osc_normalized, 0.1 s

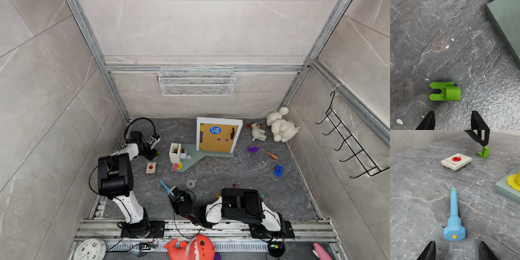R 159 174 28, 68 66 -33, 70 -72 -1, 46. L 404 315 53, 43 -29 -86, -56 -83 0, 36. Camera -120 63 901, 64 0 -77, 0 -100 0

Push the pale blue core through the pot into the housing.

[0.009, 0.008, -0.005, 0.002, -0.002, 0.004, 0.04, 0.000, 0.000, 0.000, 0.000, 0.000, 0.000, 0.21]
